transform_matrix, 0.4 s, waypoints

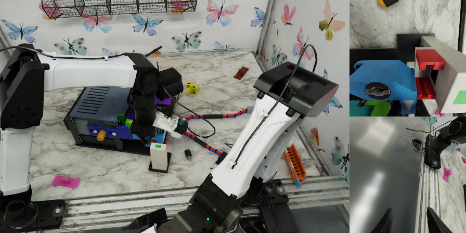R -112 15 91, 12 83 -54, 87 17 47, 50. L 171 -29 98, 0 4 -100, -97 26 1, 17. Camera -307 -70 685, 69 -6 -72, -10 -100 -1
right matrix: -0.483 0.867 0.125 -0.112 0.526 0.173 0.833 0.015 0.700 0.468 -0.540 0.091; gripper: 0.050
left matrix: -0.260 -0.965 0.002 0.171 -0.965 0.260 0.044 -0.029 -0.043 0.010 -0.999 0.098; gripper: 0.017

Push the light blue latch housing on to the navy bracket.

right matrix: -0.482 0.867 0.127 -0.112 0.527 0.171 0.833 0.015 0.700 0.468 -0.539 0.091
left matrix: -0.268 -0.964 0.001 0.174 -0.963 0.268 0.015 -0.021 -0.015 0.003 -1.000 0.109; gripper: 0.000
